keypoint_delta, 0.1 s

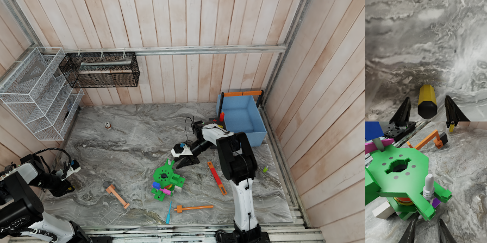R -48 821 421, -77 52 -37, -43 -1 90, 31. L -540 871 340, 16 97 19, 77 0 -63, 45. Camera 903, -2 78 63, 100 3 0

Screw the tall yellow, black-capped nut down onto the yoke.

R500500500502500496498500504 L500500500506499499499500504
